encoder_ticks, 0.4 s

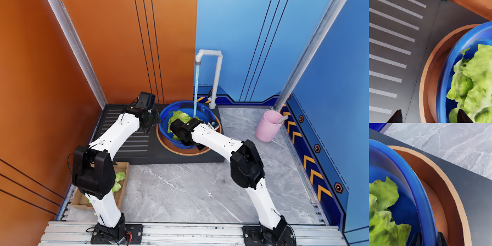R joints 46 131 116 -73 46 104, 404 -68 129, 53 -49 -69, -79 -57 -21, 15. L joints -16 103 90 -42 -7 -36, 460 199 190, 58 -3 -81, 31 -92 26, 54. Camera -121 31 860, 65 1 -76, 1 -100 0
2568,3539,3370,1213,2572,3227,15,1865,3221,3076,1566,1971,1633,54

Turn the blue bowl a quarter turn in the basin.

2568,3537,3367,1215,2572,3229,14,1865,3221,3076,1566,1971,1633,54
